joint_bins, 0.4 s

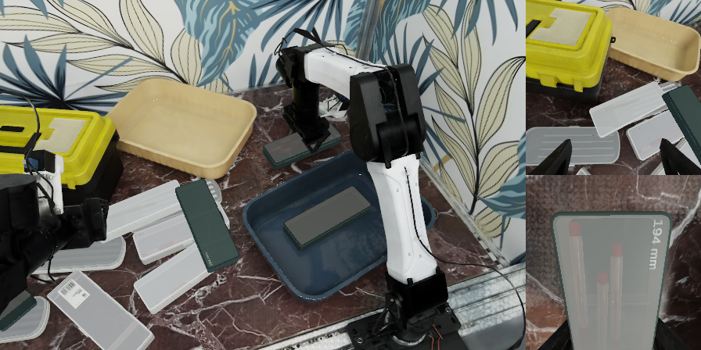R joints 4 131 112 -67 8 83, 460 -293 46, 6 -13 -99, -98 -18 -3, 67. L joints -24 54 39 -20 -6 -10, 296 192 183, 78 -24 -58, -24 -97 8, 82. Camera -134 10 704, 61 -20 -77, -30 -95 1

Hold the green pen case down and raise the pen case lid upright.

113 133 134 131 126 87 166 102 147 131 148 135 136 208
